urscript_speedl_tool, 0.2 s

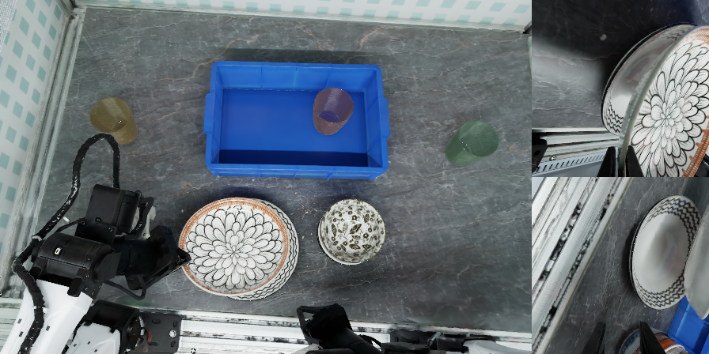R 80 729 -32, -42 83 37, -38 -53 76, 27. L -140 730 68, 51 86 5, 75 -48 46, 5. Camera 846, 1 96 29, 100 -1 0

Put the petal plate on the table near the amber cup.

speedl(in_tool([0.002, 0.002, 0.000, 0.02, 0.03, -0.01]), a=5) # right
rq_move(179) # right
speedl(in_tool([0.042, 0.038, -0.104, 0.00, 0.20, -0.20]), a=5) # left
rq_move(255) # left
